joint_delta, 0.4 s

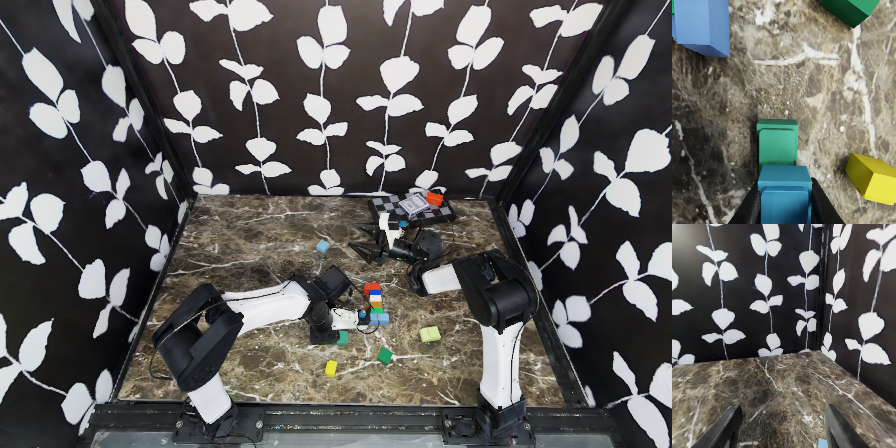R joints 22 120 56 80 -54 14, 403 -7 213, 25 95 16, 97 -25 -2, 59. L joints -46 97 56 -38 11 41, 201 52 47, -2 -26 -96, -100 -3 3, 31. Camera -125 52 898, 64 -1 -77, 0 -100 1

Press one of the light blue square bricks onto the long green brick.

R500500500500500500501 L501496503524519510469
